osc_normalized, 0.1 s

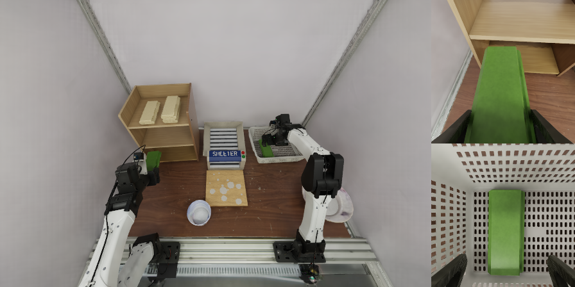R 532 -290 106, 44 2 -90, 4 -100 0, 89. L 299 358 189, 80 12 -58, 14 -99 -2, 70. Camera -42 39 795, 64 1 -77, 0 -100 -1

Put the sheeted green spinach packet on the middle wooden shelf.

[0.000, 0.000, 0.000, 0.000, 0.000, 0.000, -1.00, 0.012, 0.012, 0.007, 0.004, -0.009, -0.005, -0.42]
